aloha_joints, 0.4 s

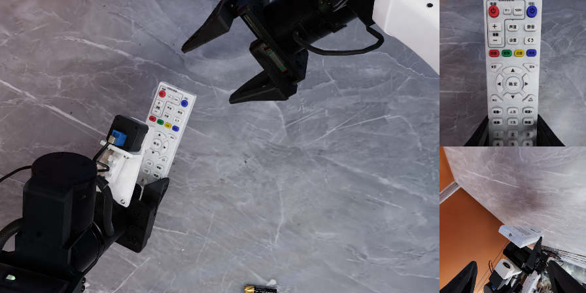R joints 11 119 108 -62 -50 64, 421 -90 194, 3 79 -61, -70 -42 -58, 75. L joints -33 96 56 -4 11 4, 352 30 105, 48 -55 -68, -70 -71 7, 48. Camera 150 -3 768, 30 -10 -95, -32 -95 0
[-0.581, 1.683, 0.973, -0.069, 0.200, 0.074, 0.52, 0.193, 2.085, 1.881, -1.080, -0.880, 1.121, 0.81]

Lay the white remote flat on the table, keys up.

[-0.794, 1.861, 1.300, -0.483, -0.129, -0.371, 0.05, 0.161, 1.957, 1.719, -0.891, -0.698, 0.914, 0.82]
